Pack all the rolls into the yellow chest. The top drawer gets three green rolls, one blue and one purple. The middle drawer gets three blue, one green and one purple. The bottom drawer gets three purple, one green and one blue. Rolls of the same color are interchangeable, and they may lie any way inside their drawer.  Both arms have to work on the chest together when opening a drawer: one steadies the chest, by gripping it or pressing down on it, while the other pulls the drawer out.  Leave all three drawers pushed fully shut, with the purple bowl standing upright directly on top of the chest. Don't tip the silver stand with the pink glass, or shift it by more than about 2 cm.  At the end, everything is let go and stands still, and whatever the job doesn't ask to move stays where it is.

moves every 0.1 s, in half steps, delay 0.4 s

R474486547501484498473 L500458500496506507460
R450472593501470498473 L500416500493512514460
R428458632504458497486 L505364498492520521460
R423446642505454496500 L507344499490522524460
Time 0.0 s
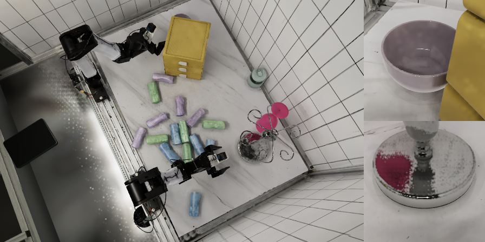C576 R550829285584545529534498406092 L474823438568535565570496429093

R429442639505456496500 L507370486484528541460
R431442640505456496500 L506402474475530553475
R428442641505456496500 L533432458471536561492
R424444641505456496500 L555450449468540567500
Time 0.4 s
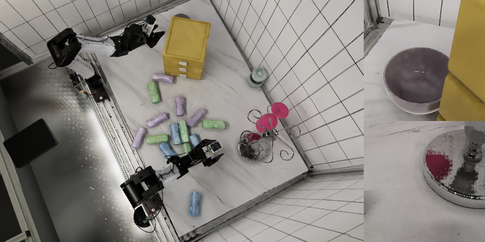C576 R542826299579545542548498412066 L475804439571535562567496426035

R424448641504454497500 L588500437468540567500
R424456641503454499500 L607536422468538562500
R424464641500452500500 L577580429474528552500
R419464641500452500500 L544596449480518539500
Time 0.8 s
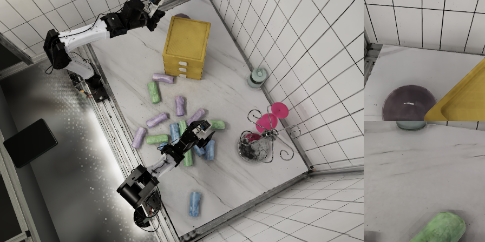C576 R530818323567542562568499427066 L483776439572547551557500418000

R416462641501450498500 L506588471489510526500
R414460642501450498500 L498562490495504511500
R414462642501448498500 L498550495
R412462641501448498500 L501536498
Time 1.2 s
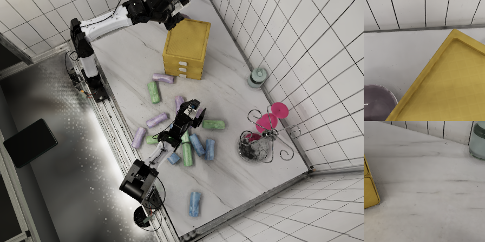C576 R517809349548538579586500448066 L502781428564572528540501408000

R436480595498462499500 L507520499503502495500
R460496547496476500500 L504524500
R481508511495488502500 L501524498
R491508504496494500500 L497524496
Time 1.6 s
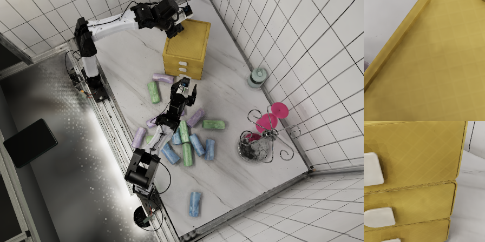C576 R506802370530535589595499468066 L501791427559577526539501408000

R495502504 L496524495499502506500
R497500505 L493524496498502508500
R497498505 L491524495498502508500
R500498504 L491524495498502508500
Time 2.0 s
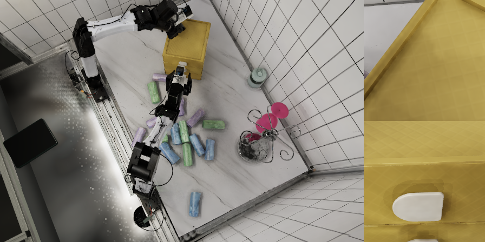C576 R500800378520536591598499479066 L502792427562573527539501408000

L491524495498502508500
L491524495497502510500
L491522495495500509500
L491522495495500509500
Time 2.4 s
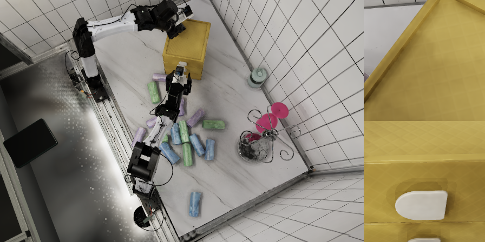C576 R500801379518537591598499481066 L503791428563573527539501408000

L491522495495500509500
L491522495496500507500
L493520496496500507500
L493520496496500507500
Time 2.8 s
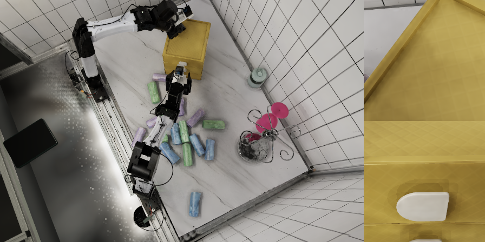C576 R500801379518537591598499481066 L503791428563572527539501408000

L493520496496500507500
L493518496496500507500
L493518496496500507500
L493518496496500507500
L493518496496500507500
L495518497496500507500
L493518496496500507500
L493518496496500507500
R505498534 L493518496496500507500
R510498568 L493518496496500507500
R512500578 L495518497496500507500
R507508562 L495518497496500507500
R499512529 L493518496496500507500
R497510510 L493518496496500507500
R495508504 L493518496496500507500
R495508504 L493518496496500507500
